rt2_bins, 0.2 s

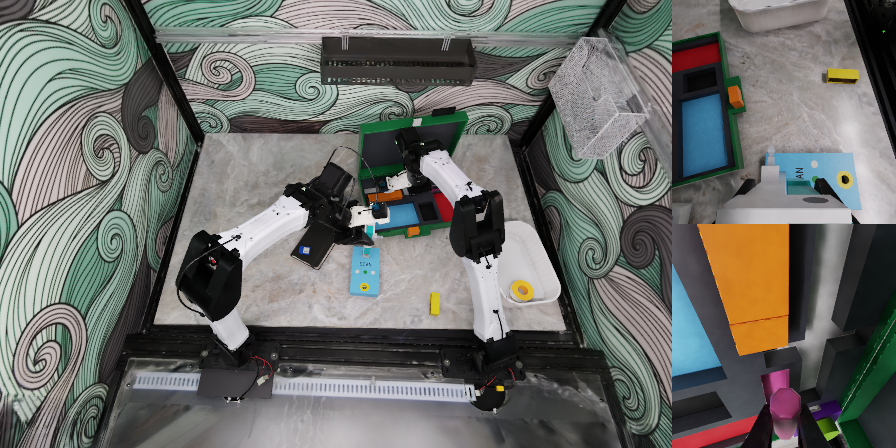R 510 -176 57, 31 -21 -93, 95 18 27, 17. L 272 -16 169, -1 -71 -70, -100 6 -4, 39. Camera -159 45 956, 50 3 -86, 3 -100 -1

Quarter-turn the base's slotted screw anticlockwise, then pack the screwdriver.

0 128 128 128 128 128 128 252 128 128 128 128 128 128 183
